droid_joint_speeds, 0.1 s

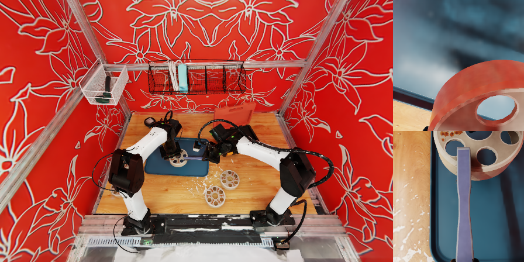R joints 39 96 72 -37 -24 -36, 275 0 128, 8 60 -80, 99 -15 -1, 12. L joints -24 104 84 -70 0 -40, 305 170 100, 0 -1 -100, 29 -96 1, 41. Camera -143 45 865, 64 -2 -77, -5 -100 -2

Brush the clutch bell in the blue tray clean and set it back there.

[0.05, 0.18, 0.13, 0.11, 0.01, 0.04, 1.00, 0.00, 0.00, 0.00, 0.00, 0.00, 0.00, 0.78]
